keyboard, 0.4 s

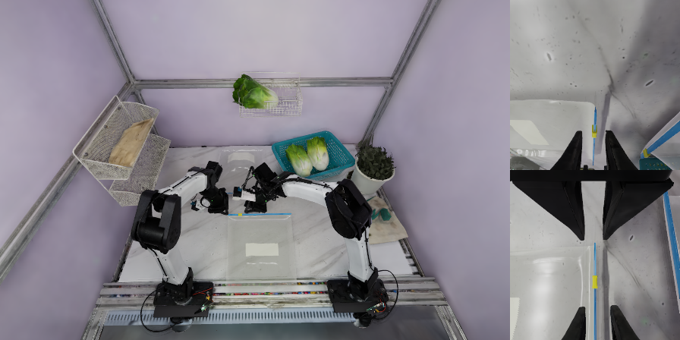R -39 796 465, -60 80 -2, -2 1 100, 22. L -130 806 459, 30 95 -2, -2 2 100, 21. Camera 874, -1 76 65, 100 1 0

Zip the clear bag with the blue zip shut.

R> a15 f18 s2 x1 L> d8 f15 s4 l7
